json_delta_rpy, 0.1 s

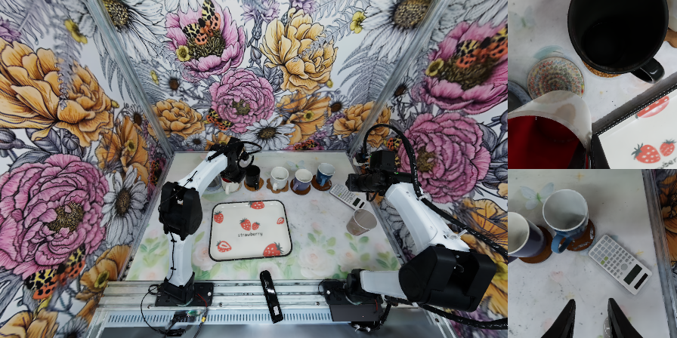R 358 -359 197, 55 -4 -83, -8 -100 0, 32. L 434 130 126, 22 -13 -97, -52 -86 0, 6. Camera -65 58 794, 65 -1 -76, -1 -100 0

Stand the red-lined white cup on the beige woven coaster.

{"left": {"position": {"x": 8.0, "y": 2.5, "z": -0.5}, "rotation": {"roll": -0.2, "pitch": 0.0, "yaw": -0.2}, "grip": 0.00}}
